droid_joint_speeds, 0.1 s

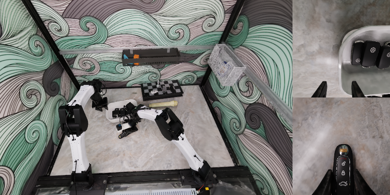R joints 44 142 108 -45 -43 -73, 282 127 18, -37 59 -72, 85 52 -2, 30. L joints -1 129 116 -77 6 -12, 437 275 101, 0 -10 -99, 18 -98 10, 37. Camera -108 -21 856, 65 -1 -76, -4 -100 -2

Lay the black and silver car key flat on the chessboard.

[-0.06, -0.21, 0.21, -0.45, 0.14, 0.09, 0.80, 0.00, 0.00, 0.00, 0.00, 0.00, 0.00, 0.61]
